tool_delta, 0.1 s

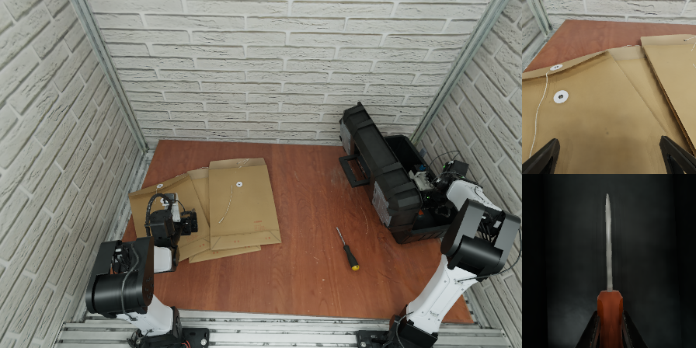R 545 826 548, -9 89 44, 99 3 15, 20. L -271 830 497, -6 46 89, 100 0 6, 94. Camera 889, 1 78 63, 100 -1 0

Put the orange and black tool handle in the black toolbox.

R508511512499506496480 L500500500500500500501
